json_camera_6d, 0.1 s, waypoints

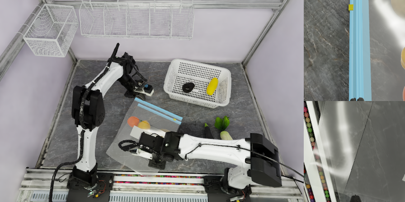R 8 251 735, -23 47 85, 19 -84 51, 0. L -44 -13 866, 55 61 57, -45 79 -40, 3. Camera 845, 0 -53 -85
{"right": {"position": [0.008, 0.251, 0.735], "rotation": [-0.954, -0.280, -0.102, 0.191, -0.838, 0.512], "gripper": 0.000}, "left": {"position": [-0.044, -0.013, 0.866], "rotation": [0.699, 0.037, -0.714, -0.454, 0.795, -0.403], "gripper": 0.003}}

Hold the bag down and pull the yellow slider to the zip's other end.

{"right": {"position": [-0.024, 0.267, 0.748], "rotation": [-0.949, -0.299, -0.100, 0.215, -0.846, 0.489], "gripper": 0.000}, "left": {"position": [-0.045, 0.002, 0.870], "rotation": [0.711, -0.008, -0.704, -0.464, 0.747, -0.476], "gripper": 0.000}}
